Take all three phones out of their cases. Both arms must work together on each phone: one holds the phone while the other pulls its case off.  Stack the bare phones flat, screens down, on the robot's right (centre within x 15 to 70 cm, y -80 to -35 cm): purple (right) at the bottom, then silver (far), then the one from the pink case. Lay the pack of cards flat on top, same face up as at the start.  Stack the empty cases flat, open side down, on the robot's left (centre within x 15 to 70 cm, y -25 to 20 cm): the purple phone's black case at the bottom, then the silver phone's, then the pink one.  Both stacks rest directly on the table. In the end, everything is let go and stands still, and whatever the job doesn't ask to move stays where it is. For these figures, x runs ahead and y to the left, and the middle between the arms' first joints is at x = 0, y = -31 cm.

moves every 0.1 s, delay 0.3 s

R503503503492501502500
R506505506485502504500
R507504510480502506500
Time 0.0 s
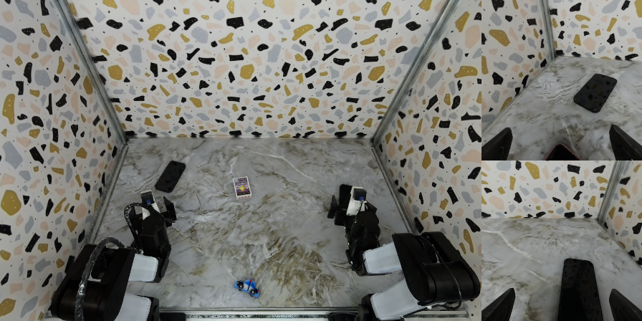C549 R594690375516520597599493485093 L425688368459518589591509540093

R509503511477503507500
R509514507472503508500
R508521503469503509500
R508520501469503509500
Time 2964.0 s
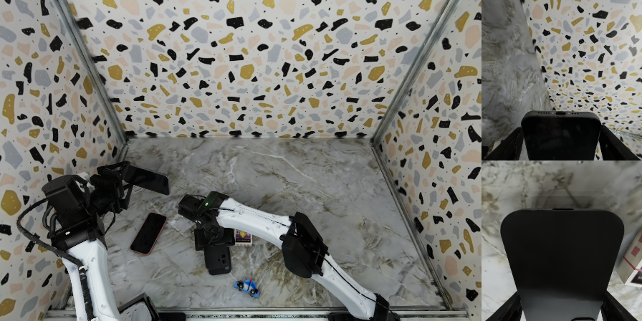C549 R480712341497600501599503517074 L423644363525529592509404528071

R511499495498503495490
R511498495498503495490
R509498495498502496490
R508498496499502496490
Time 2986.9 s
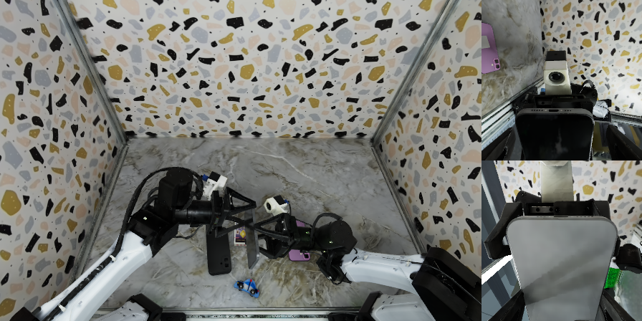C549 R506645320404474497474597496071 L506644332595527512527404502087

R501497499 L501503500
R501497499 L500503501
R501497499 L500503501
R501497499 L500503500
R501497499 L501502500
R501497499 L500502500
R501497499
R501498499
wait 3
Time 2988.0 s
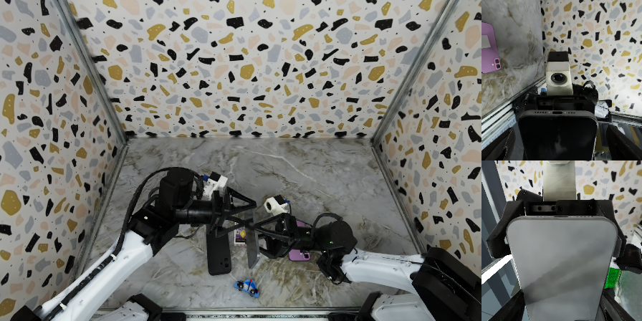C549 R507644320404473496474596497071 L506645333595527512527404503087

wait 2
L492499499
L486497498
L482496497
L487496494
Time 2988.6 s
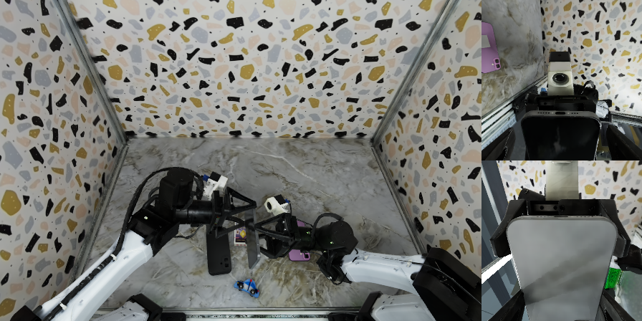C549 R507644320404473496473596497071 L506645332595527512527404502087

L489495493
L490494493
L488494495
L488493495
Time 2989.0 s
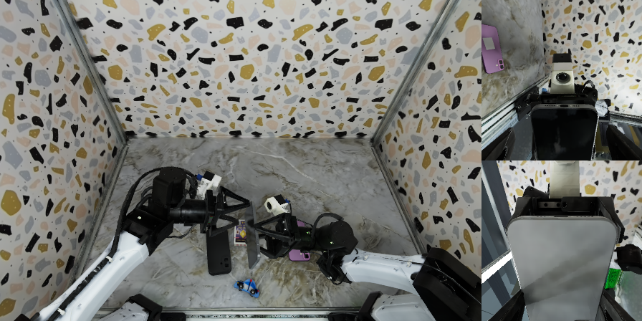C549 R507644320404473496473596497071 L502645333595527512527404502087

L489493494
L489493494
L492494494
L494495494
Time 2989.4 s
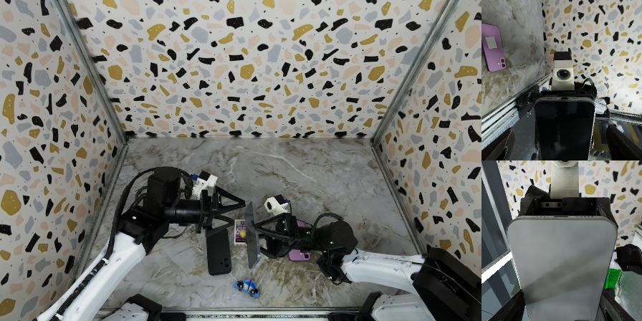C549 R507644320404473496473596497071 L499644333595527513527404502087

L497496494
L497497495
L497496496
L498496497
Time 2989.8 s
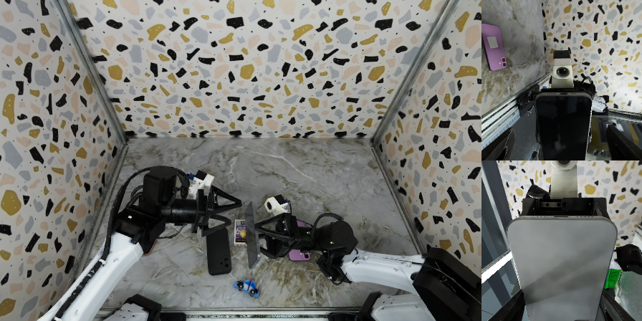C549 R507644320404473496473596497071 L498643332595527512527404502087

L498496497
L499498498
hold
hold
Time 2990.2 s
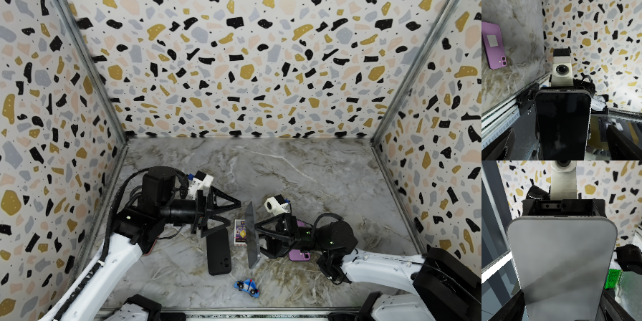C549 R507644320404473496473596497071 L497643332595527512527404502087

hold
hold
R504507504500500494490 L488509503501502505505
R508513507500500489490 L475517505501504511505
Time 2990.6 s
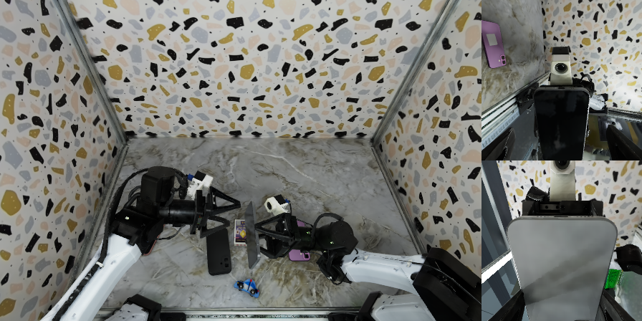C549 R507644320404473496473596497071 L497642331595527512527404503087

R510517508501500485490 L469523506501505514500
R511523509500500481490 L468531500500508516500
R509528509499498479490 L467536493499510518500
R508528509499498479490 L468534491498510517500
R509530509498497478490 L467534490499510518500
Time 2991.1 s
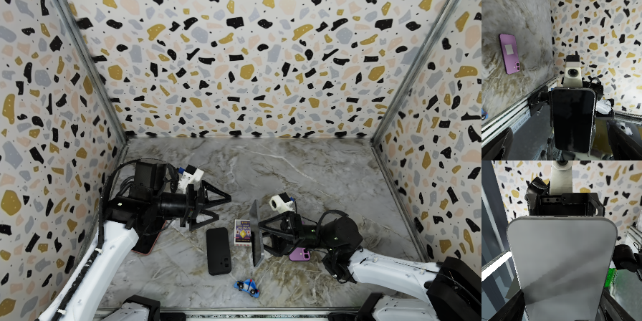C549 R510645322402479498479598499071 L489644336592536514536407500091

R510531507498497477490 L464536491499510519500
R511529506498497478490 L465534492498510519500
R512530504497497478490 L464535493498510520500
R514531503497496478490 L463535492498510520500
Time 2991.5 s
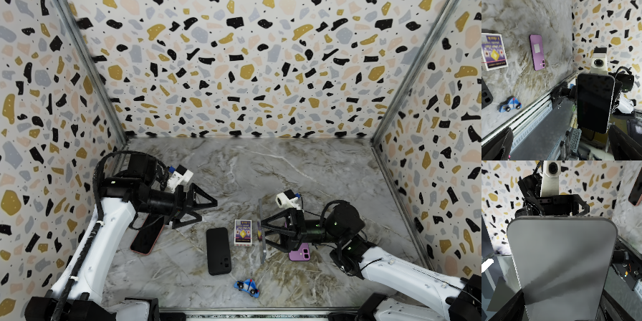C549 R513650326400497500497600500071 L479652338587549510550413496091

R515530501497496480490 L465533492498509519500
R516529501497495480490 L463533493497509520500
R516530500496495479490 L462533494496509520500
R515529500495495480490 L463532495496509519500
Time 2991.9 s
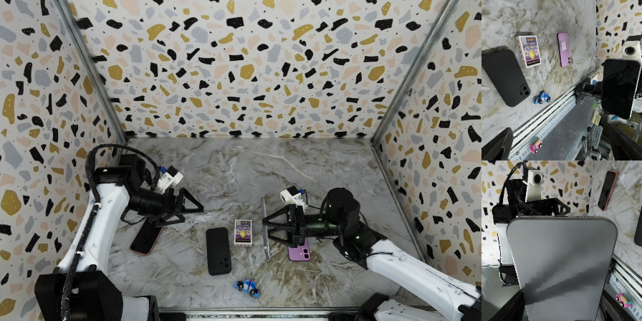C549 R516655330401516503516599501071 L467660340577563508564423489091

R516530500495496480490 L462533495495509520500
R517532500494497479490 L461533495495509520500
R517529501494497480490 L462531495495508519500
R517528501494497480490 L461531496496507519500
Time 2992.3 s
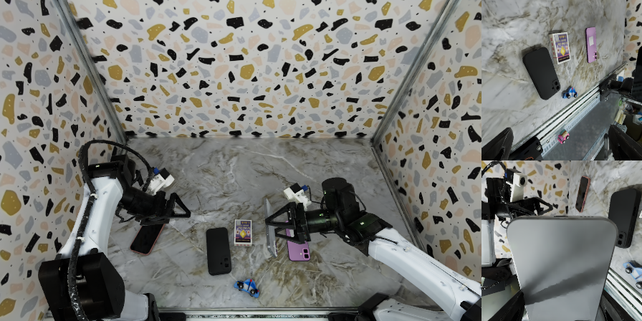C549 R520660332406534502534594503071 L456668342565576506575436484091

R518527501495497480490 L460532497497507520500
R518526500494498481490 L461531498496507519500
R519526500494498481490 L460534498496507520500
R519526500494498481490 L459536497495507520500
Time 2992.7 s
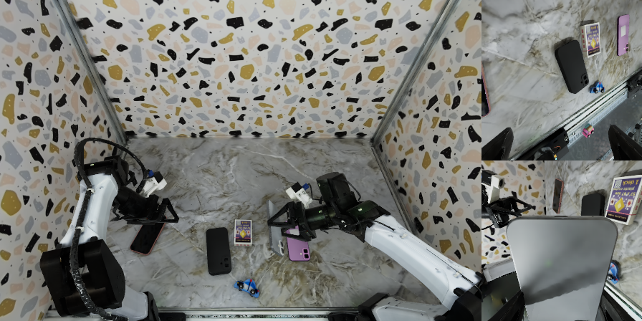C549 R524667336414551503551586503071 L445675343551586503584450479091

R518524500494498482490 L461535496495507519500
R518524499493499481490 L460537495494507519500
R519524500493499481490 L460539495494507520500
R519523499493499481490 L462537494494506519500
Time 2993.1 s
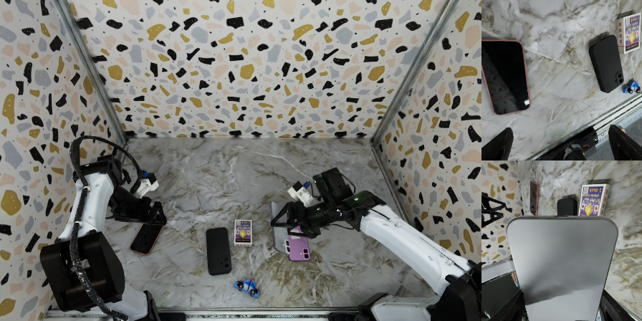C549 R529673338425566504566575504071 L433681346535593505591467473091

R519524499493499481490 L460537494494506519500
R519524498492499480490 L458537496494506520500
R518523497492499481490 L460536496494505519500
R520525498492500479490 L473528493494504514500
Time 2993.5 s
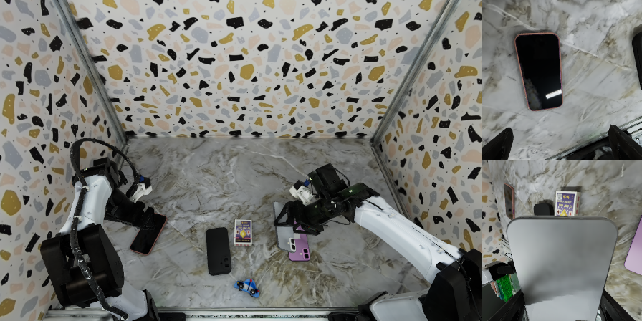C549 R533678342438578505578562504071 L422689348518598505593484468091

R523528498492500476490 L485520491494503508500
R525530499492500473490 L493514489494502505500
R526532500492500472490 L497514488493501503500
R528532499492500471490 L499514486492500502500
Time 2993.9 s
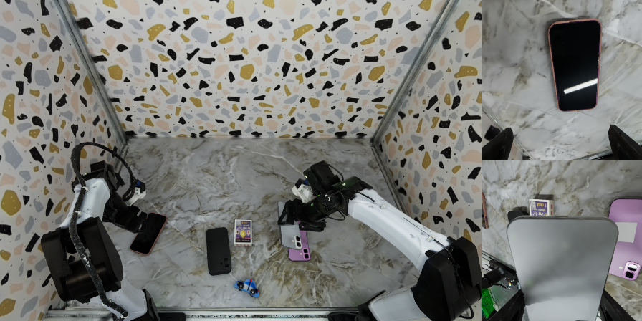C549 R538683346453588507588547502071 L412696350504600506593499464091

R530531499492500470490 L500514485492499501500
R528535497492500473490 L501511487493499500500
R524536494492500478490 L501507492495499500500
R520531490492501483490 L501503496
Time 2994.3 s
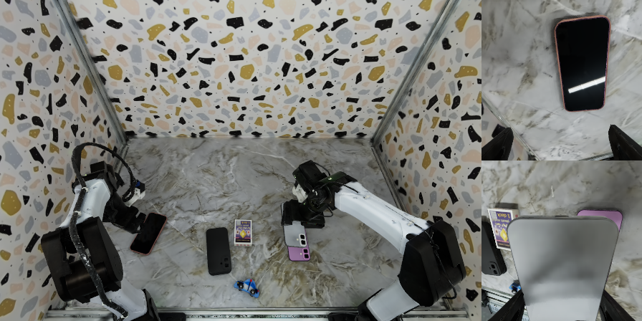C549 R543691350476597508597524501071 L411697350501600505593501463091

R515530488492501489490 L501501497
R512531484491501492490 L502501498
R511532481490501493490 L502500498
R510527480489501494490 L502500498
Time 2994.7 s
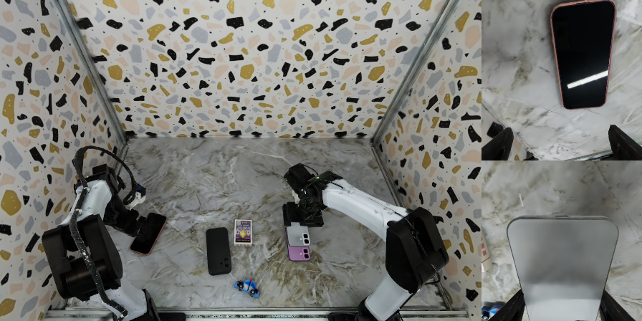C549 R547698354493599509600507501071 L410699348500600501593501463091

R509524481490501495490
R509523481490501495490
R510525479489501495490
R510526479489501494490
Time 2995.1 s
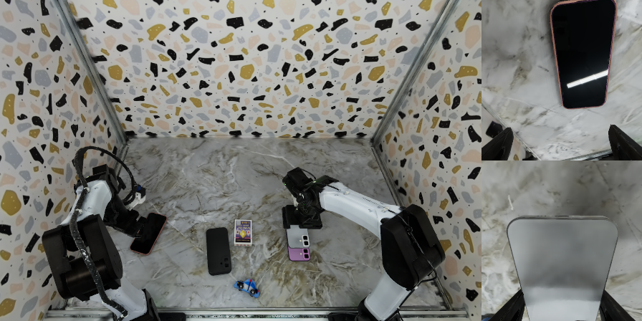C549 R548703355495599510600505501071 L411699347500600500593500463091

R510525478489501494490
R510525479489501494490
R510522478489501495490
R510519478488501495490
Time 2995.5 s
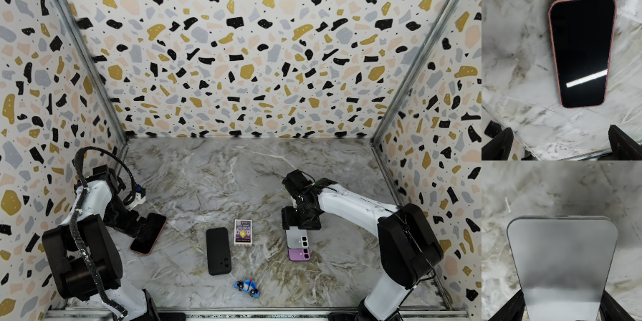C549 R547706355494599511600506501071 L411699347500600500593500464091

R511517478488501495490
R511516478488501494490
R511515478488501495490
R510515478488501495490
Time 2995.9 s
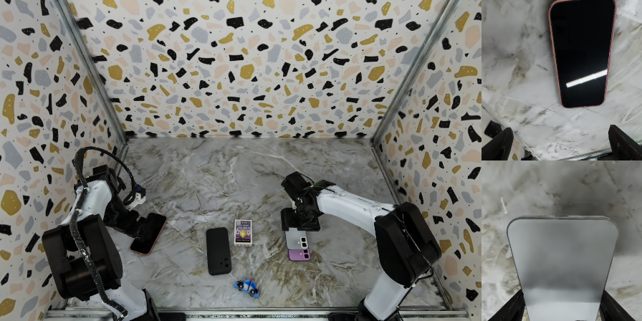C549 R547708355494599511600505501071 L411699347500600500593500464091

R510513479489501495490
R508508481491501496490
R506504486494500498490
R503501492497500499490
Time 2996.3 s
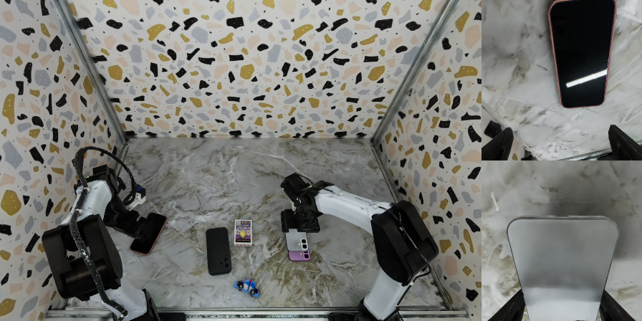C549 R548710354497600507600503501071 L411699347500600500593500464091

R501500496
R500499498
hold
hold
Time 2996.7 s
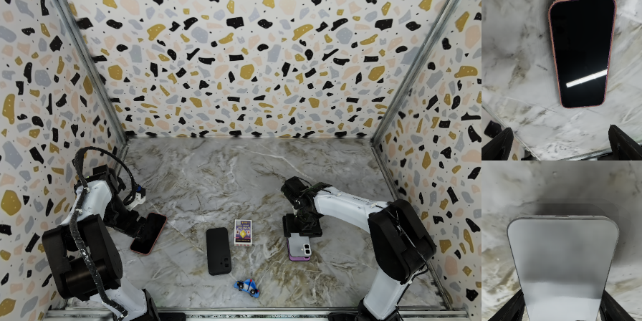C549 R550712350500600502600500500071 L411699347500600500593500464091

hold
R499498501
R499498501
R499498501
R499498501
R499498501
R499499501
R499502501
R499505501
R500506501
R500508500
R499509501
R499510502
R499510502
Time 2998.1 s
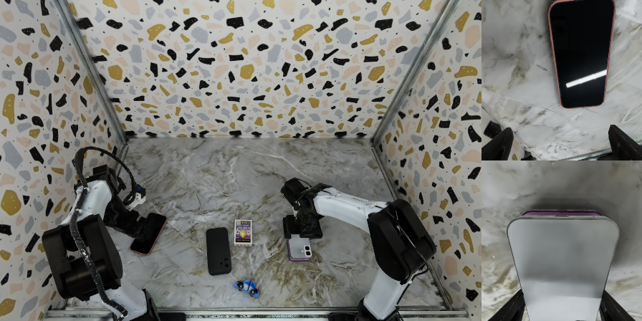C549 R550713349500600501600500500071 L411699347500600500593500464091

R499509503
R499507502
R499507502
R499507501
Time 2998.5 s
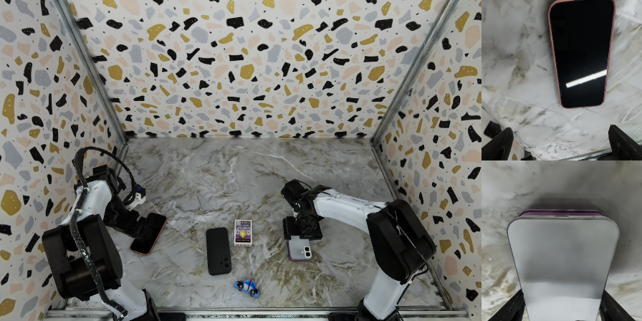C549 R550714349500600501600500501071 L411699347500600500593500464091

R500507501
R500506500
R500504500
hold
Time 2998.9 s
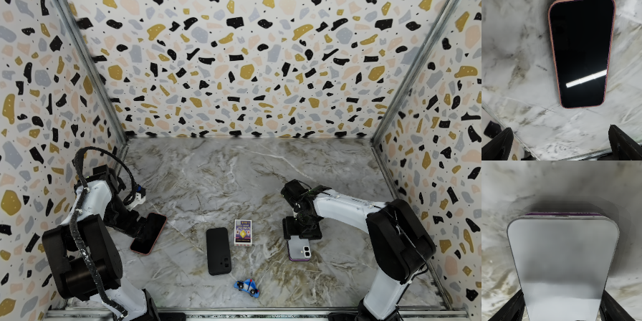C549 R550715349499600502600501500071 L411699347500600500593500464091

hold
hold
hold
R500500500499500500514
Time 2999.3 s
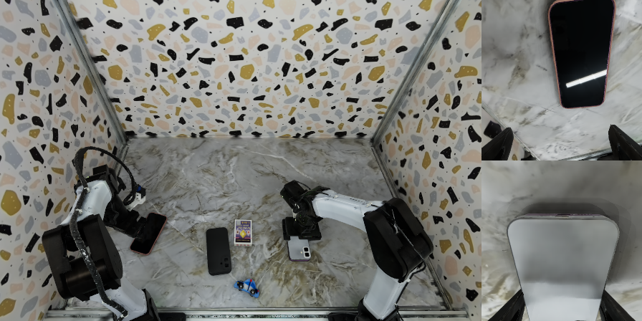C549 R550716349500600502600500500071 L411699347500600500593500464091

R500500500500500500514
R500500500500500500512
hold
hold
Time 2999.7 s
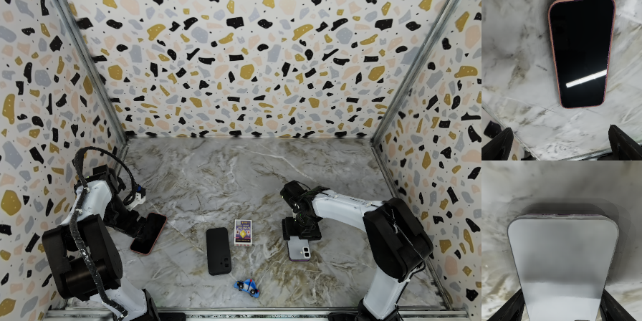C549 R550716349500600501600500500077 L411699347500600500593500464091

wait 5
R500488500
R500476501
R499464502
R498455503
R499451502503499502500
R500451499
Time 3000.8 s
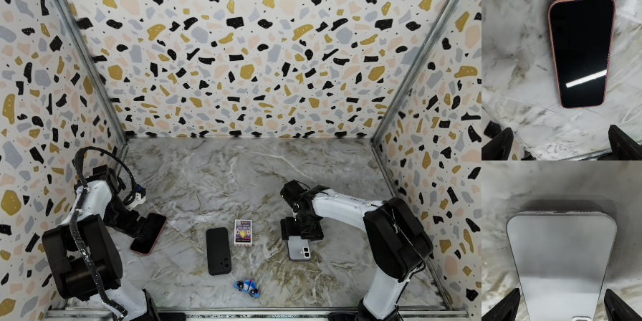C549 R550714349500600500600500500083 L411699347500600500593500464091

R501464497
R502477496
R503487496
R502490497
